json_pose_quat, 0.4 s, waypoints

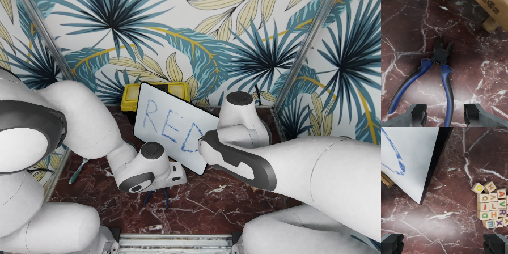R 283 -174 242, 0 -1 -100, 18 -98 1, 78. L 207 63 77, -3 -3 -100, 23 -97 2, 38. Camera -102 -45 882, 62 0 -79, 2 -100 2
{"right": {"position": [0.283, -0.174, 0.242], "rotation": [0.006, 0.996, 0.091, 0.001], "gripper": 0.078}, "left": {"position": [0.207, 0.063, 0.077], "rotation": [0.011, 0.993, 0.117, -0.017], "gripper": 0.038}}

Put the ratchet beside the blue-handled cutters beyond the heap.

{"right": {"position": [0.240, -0.037, 0.143], "rotation": [0.000, 0.990, 0.144, -0.001]}, "left": {"position": [0.305, 0.240, 0.081], "rotation": [-0.002, 1.000, 0.003, 0.000], "gripper": 0.037}}
